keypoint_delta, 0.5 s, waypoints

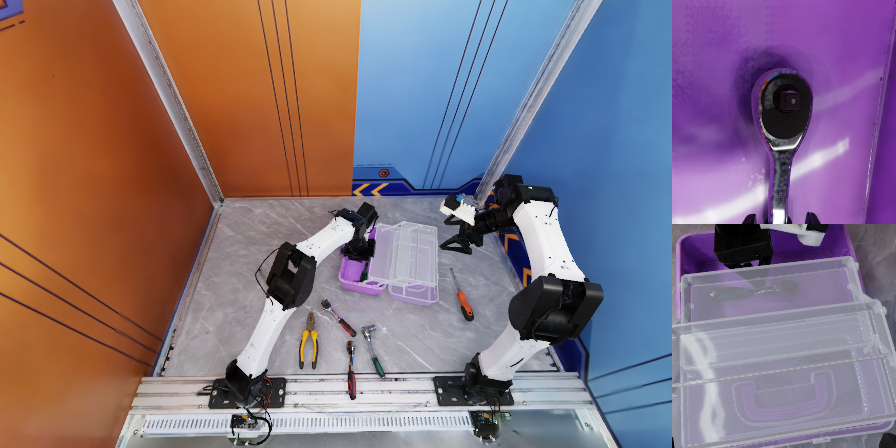R 316 620 494, -63 74 25, 37 0 93, 93. L 98 824 541, 29 96 6, 94 -27 -21, 22. Camera 873, 0 76 65, 100 1 0

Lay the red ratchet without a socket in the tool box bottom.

R500500500501500504498500496 L492414446464511533452495534
